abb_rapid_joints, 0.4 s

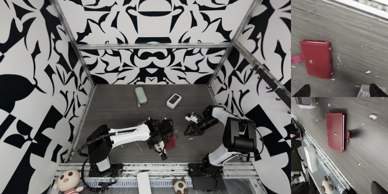R joints -10 95 55 -78 -41 -38, 194 -222 103, -23 71 -67, 21 -63 -75, 80. L joints -64 97 71 -48 1 96, 140 -23 100, 7 -22 -97, -30 92 -23, 79. Camera -122 64 896, 62 0 -78, 0 -100 0
T_ROB_R: MoveAbsJ [-9.7,95.2,55.2,-77.6,-41.0,-38.2], vmax, fine, tool0;
T_ROB_R: g_MoveTo 80.0;
T_ROB_L: MoveAbsJ [-64.3,97.2,71.2,-48.3,0.7,96.3], vmax, fine, tool0;
T_ROB_L: g_MoveTo 79.4;

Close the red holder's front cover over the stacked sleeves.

T_ROB_R: MoveAbsJ [-9.7,95.2,55.3,-78.1,-41.1,-38.3], vmax, fine, tool0;
T_ROB_L: MoveAbsJ [-64.2,97.2,71.7,-48.6,0.7,96.4], vmax, fine, tool0;
T_ROB_L: g_MoveTo 80.0;
